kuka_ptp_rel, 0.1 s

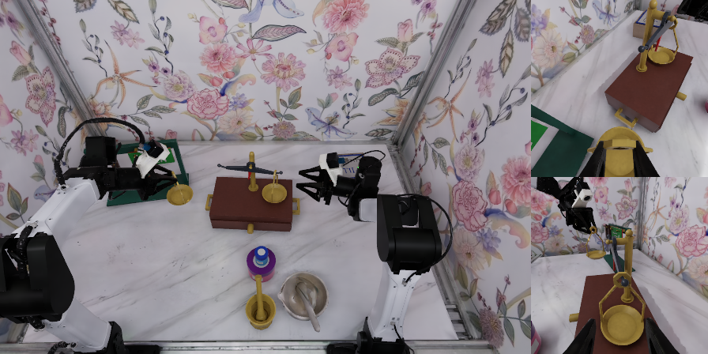R joints -3 113 57 48 -79 -7, 424 -160 175, 24 97 -2, 97 -24 0, 45. L joints 3 93 73 -31 48 44, 408 203 207, 47 -71 -52, -84 -53 -3, 24. Camera -144 -53 865, 64 0 -77, -1 -100 0

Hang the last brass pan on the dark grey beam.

L: PTP_REL {A1 -0.95, A2 2.72, A3 3.73, A4 -3.05, A5 0.96, A6 2.33}
L: GRIP(0.0)
